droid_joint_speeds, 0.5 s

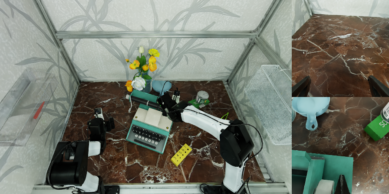R joints 39 113 88 -40 31 48, 410 -81 110, 60 -18 -78, -27 -96 1, 0. L joints 2 90 22 41 -11 -3, 377 339 65, 87 18 -46, 19 -98 -2, 97. Camera -79 74 873, 61 0 -79, 0 -100 0

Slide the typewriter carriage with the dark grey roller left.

[0.00, -0.01, -0.02, 0.03, -0.01, -0.01, 1.00, 0.00, 0.00, 0.00, 0.00, 0.00, 0.00, 0.00]
